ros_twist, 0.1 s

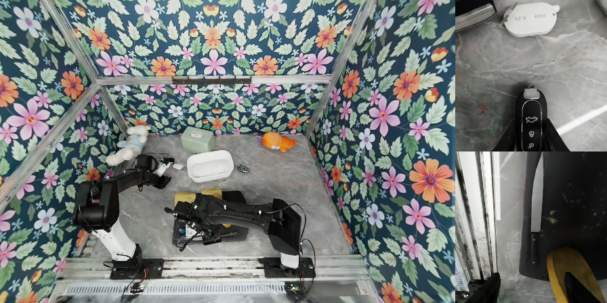R 109 -5 108, 2 -11 -99, 99 17 1, 67. L 396 275 19, 40 -23 -89, -46 -89 2, 30. Camera -112 -63 889, 63 0 -78, -1 -100 -1

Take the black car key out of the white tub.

right_twist: {linear: {x: 0.000, y: 0.000, z: 0.000}, angular: {x: 0.00, y: 0.00, z: 0.00}}
right_gripper: {position: 0.063}
left_twist: {linear: {x: -0.005, y: -0.001, z: -0.013}, angular: {x: -0.01, y: 0.06, z: -0.02}}
left_gripper: {position: 0.052}
